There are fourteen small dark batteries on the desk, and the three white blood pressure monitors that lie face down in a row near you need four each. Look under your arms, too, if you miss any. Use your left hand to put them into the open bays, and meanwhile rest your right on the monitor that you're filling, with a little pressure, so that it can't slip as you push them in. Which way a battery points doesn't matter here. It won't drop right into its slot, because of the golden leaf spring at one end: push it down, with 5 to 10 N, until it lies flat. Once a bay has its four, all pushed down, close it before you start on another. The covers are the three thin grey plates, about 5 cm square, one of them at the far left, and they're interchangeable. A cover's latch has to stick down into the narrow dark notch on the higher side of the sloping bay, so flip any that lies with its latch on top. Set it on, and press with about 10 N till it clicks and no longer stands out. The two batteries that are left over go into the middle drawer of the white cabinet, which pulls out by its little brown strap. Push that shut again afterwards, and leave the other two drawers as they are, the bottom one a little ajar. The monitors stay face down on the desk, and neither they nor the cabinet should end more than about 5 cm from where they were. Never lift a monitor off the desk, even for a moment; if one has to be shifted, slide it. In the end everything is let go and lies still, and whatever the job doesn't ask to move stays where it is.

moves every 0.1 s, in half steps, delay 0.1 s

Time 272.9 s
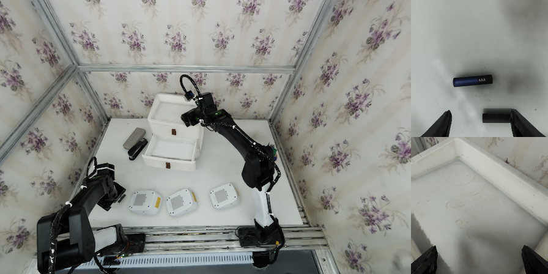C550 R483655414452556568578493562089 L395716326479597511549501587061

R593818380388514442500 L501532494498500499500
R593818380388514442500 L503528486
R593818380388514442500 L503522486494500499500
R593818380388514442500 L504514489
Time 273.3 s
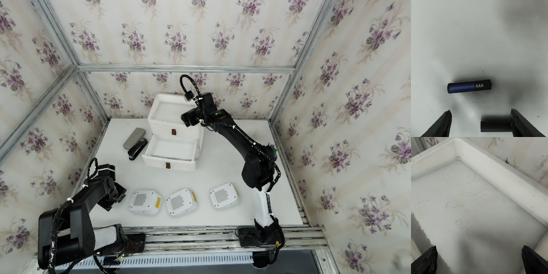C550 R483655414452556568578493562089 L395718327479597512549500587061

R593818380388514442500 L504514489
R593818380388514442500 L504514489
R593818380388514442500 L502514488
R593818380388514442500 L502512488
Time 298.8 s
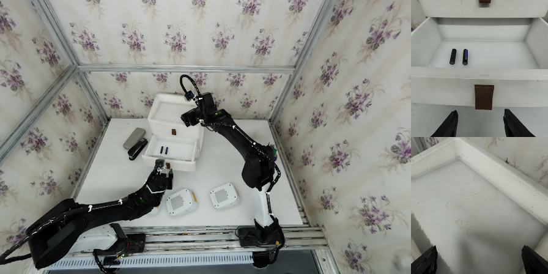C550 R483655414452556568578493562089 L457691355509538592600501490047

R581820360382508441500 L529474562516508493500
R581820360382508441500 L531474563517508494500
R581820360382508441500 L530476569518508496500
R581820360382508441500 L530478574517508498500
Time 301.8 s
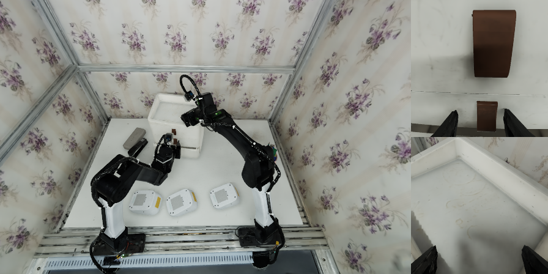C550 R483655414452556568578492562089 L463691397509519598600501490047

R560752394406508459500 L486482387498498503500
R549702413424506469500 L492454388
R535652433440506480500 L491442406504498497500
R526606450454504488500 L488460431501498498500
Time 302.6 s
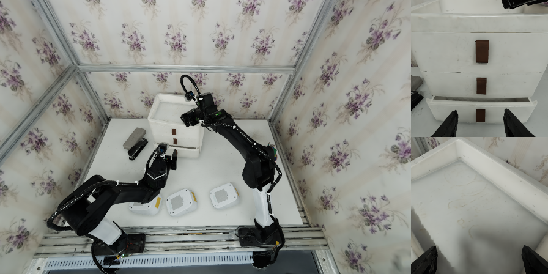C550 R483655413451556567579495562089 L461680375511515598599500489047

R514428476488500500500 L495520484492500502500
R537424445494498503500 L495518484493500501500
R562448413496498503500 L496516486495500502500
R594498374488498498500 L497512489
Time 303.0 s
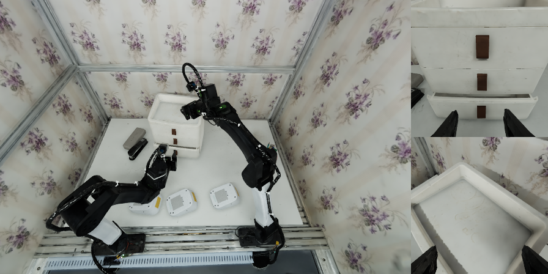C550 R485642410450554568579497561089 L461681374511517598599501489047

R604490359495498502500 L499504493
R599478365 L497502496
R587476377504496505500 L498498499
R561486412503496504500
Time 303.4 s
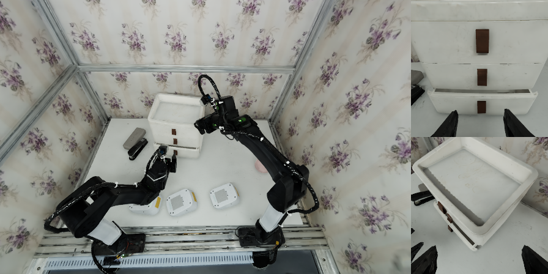C550 R502643389452558565580499560089 L461682373511518598599501489047

R541500438
R522514464
R511520476497496498500
R505514482
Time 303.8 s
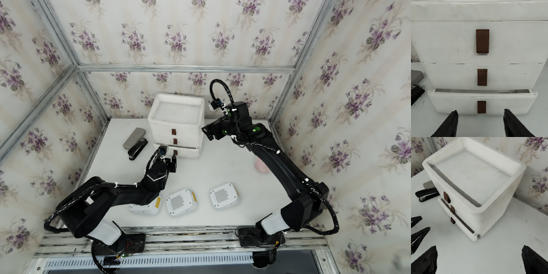C550 R509640381451556567580499560089 L461682373511518598599501489047

R504510484
R504502484
R503502486
R502502488
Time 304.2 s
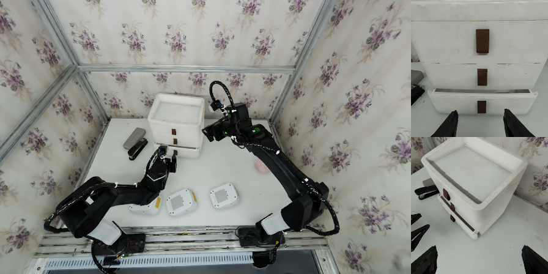C550 R509642380451557566580499560089 L461682373511518598599501489047

R502500492
R500504496
hold
hold
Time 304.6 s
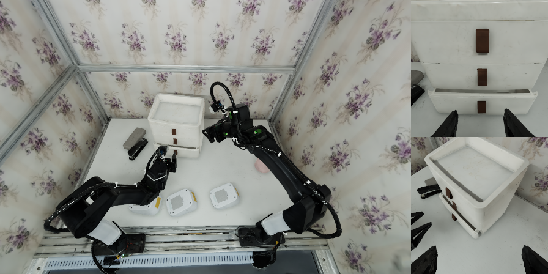C550 R509642379450556566579499561089 L461682373511518598599501489047

hold
hold
hold
hold
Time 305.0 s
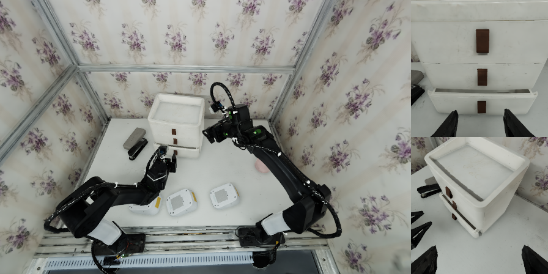C550 R509642378450557565579499561089 L461682373511518598599501489047

hold
hold
hold
hold
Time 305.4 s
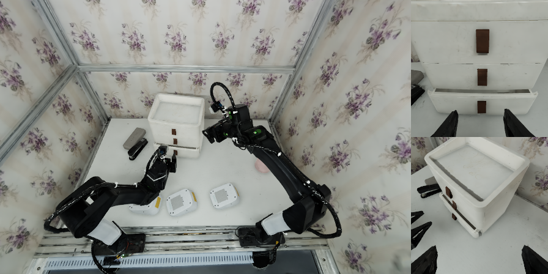C550 R509642378450557565579499561089 L461682373511518598599501489047

hold
hold
hold
hold
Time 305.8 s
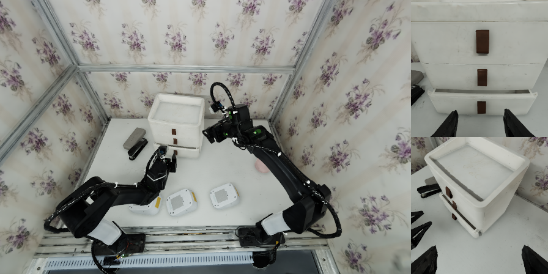C550 R509642378450557565579499561089 L461682373511518598599501489047

done
